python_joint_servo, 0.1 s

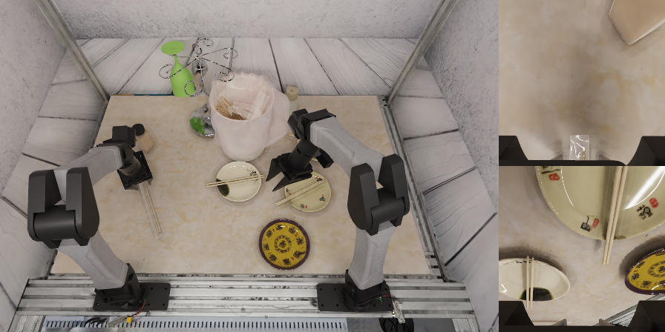R joints 19 115 92 -72 -24 80, 300 -84 111, -21 36 -91, -88 -47 1, 36. L joints 5 105 63 -31 -8 -20, 342 342 13, 29 16 -95, 45 -89 -1, 40. Camera -82 -18 866, 51 0 -86, 0 -100 0
right.servo_j([0.334, 2.003, 1.602, -1.251, -0.422, 1.401])
right.gripper.move(0.036)
left.servo_j([0.092, 1.833, 1.100, -0.533, -0.133, -0.349])
left.gripper.move(0.040)

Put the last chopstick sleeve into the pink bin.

left.servo_j([0.092, 1.833, 1.100, -0.531, -0.132, -0.349])
left.gripper.move(0.035)
